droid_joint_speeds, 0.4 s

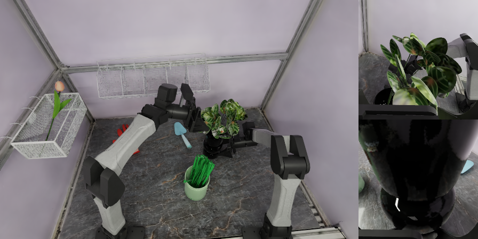R joints 0 122 77 -35 -69 -78, 398 -160 33, 6 94 -35, 100 -7 -1, 61. L joints -30 105 106 -28 52 5, 343 -47 316, 8 -96 -28, -95 -16 28, 56. Camera -96 43 858, 66 1 -75, 0 -100 -2

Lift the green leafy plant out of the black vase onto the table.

[0.00, 0.00, 0.00, 0.00, 0.00, 0.00, 0.31, 0.02, 0.02, 0.39, -0.27, 0.03, -0.03, 0.78]
